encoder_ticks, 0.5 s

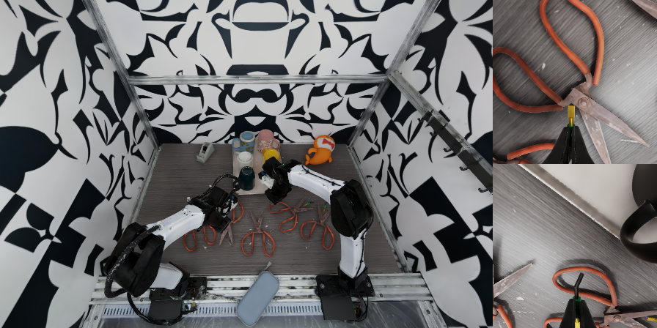R joints 35 116 91 -59 0 -5, 336 -73 72, 8 7 -99, 63 -78 0, 6. L joints -29 81 42 -33 2 13, 239 159 50, 24 -19 -95, -68 -74 -2, 6. Camera -126 69 901, 63 -2 -78, -1 -100 1
2445,3364,3079,1375,2045,1994,6,1714,2966,2528,1676,2068,2196,6

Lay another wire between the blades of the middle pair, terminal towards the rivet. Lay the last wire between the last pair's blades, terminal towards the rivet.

2606,3435,3144,1389,2133,2581,0,1394,2863,2473,1569,1854,1469,0
